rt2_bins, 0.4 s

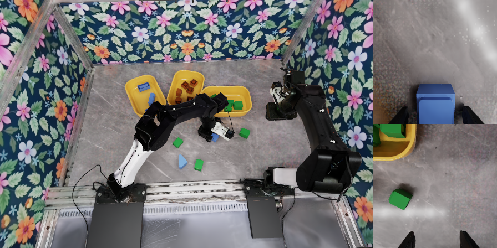R 259 -334 167, 26 0 -96, 0 -100 0, 45. L 251 -92 17, -15 -21 -96, -82 57 0, 55. Camera -156 36 896, 48 -1 -88, -4 -100 -1

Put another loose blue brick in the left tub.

0 128 128 128 128 128 128 101 127 128 128 128 129 128 255
